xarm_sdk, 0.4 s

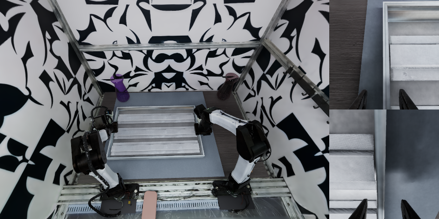R 313 -181 44, 1 -1 -100, -1 -100 1, 43. L 407 409 36, 70 2 -71, 0 -100 -2, 40. Camera -101 72 880, 60 -2 -80, -3 -100 0
right.set_servo_cartesian([312.8, -180.7, 43.6, 179.7, -0.8, -0.5])
right.set_gripper_position(399)
left.set_servo_cartesian([406.8, 408.5, 36.2, -178.3, -44.5, -1.1])
left.set_gripper_position(376)

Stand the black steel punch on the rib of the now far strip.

right.set_servo_cartesian([302.4, -215.7, 92.2, 181.3, -5.4, -1.9])
right.set_gripper_position(408)
left.set_servo_cartesian([405.7, 408.9, 82.8, -179.7, -44.9, 0.3])
left.set_gripper_position(413)
